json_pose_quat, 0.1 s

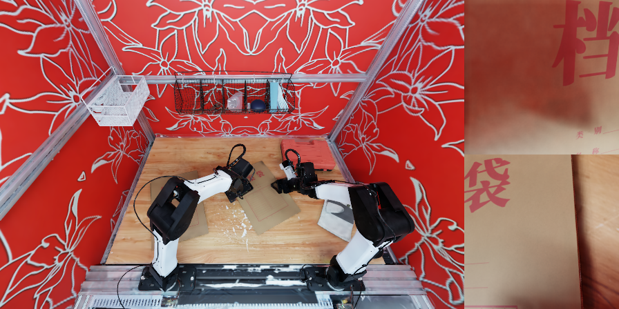R 393 -168 25, 50 48 -72, 42 -86 -29, 75. L 337 24 32, 24 -24 -94, 43 -85 32, 77. Camera -59 63 787, 65 1 -76, 0 -100 -1
{"right": {"position": [0.393, -0.168, 0.025], "rotation": [0.209, -0.915, -0.157, -0.307], "gripper": 0.075}, "left": {"position": [0.337, 0.024, 0.032], "rotation": [0.145, 0.957, 0.236, 0.089], "gripper": 0.077}}

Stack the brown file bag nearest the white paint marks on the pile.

{"right": {"position": [0.390, -0.162, 0.021], "rotation": [0.225, -0.912, -0.164, -0.302], "gripper": 0.076}, "left": {"position": [0.336, 0.027, 0.023], "rotation": [0.130, 0.957, 0.238, 0.098], "gripper": 0.076}}
